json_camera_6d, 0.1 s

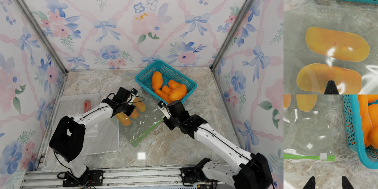R 148 122 857, -20 -2 98, 73 -68 13, 35. L -69 78 954, 31 9 94, 80 50 -32, 0. Camera 918, -1 -55 -84
{"right": {"position": [0.148, 0.122, 0.857], "rotation": [-0.659, -0.737, -0.147, 0.726, -0.675, 0.132], "gripper": 0.035}, "left": {"position": [-0.069, 0.078, 0.954], "rotation": [0.503, -0.860, -0.086, 0.805, 0.503, -0.316], "gripper": 0.000}}

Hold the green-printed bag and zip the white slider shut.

{"right": {"position": [0.148, 0.131, 0.854], "rotation": [-0.661, -0.728, -0.182, 0.714, -0.684, 0.150], "gripper": 0.034}, "left": {"position": [-0.069, 0.098, 0.970], "rotation": [0.524, -0.851, -0.045, 0.794, 0.507, -0.335], "gripper": 0.000}}
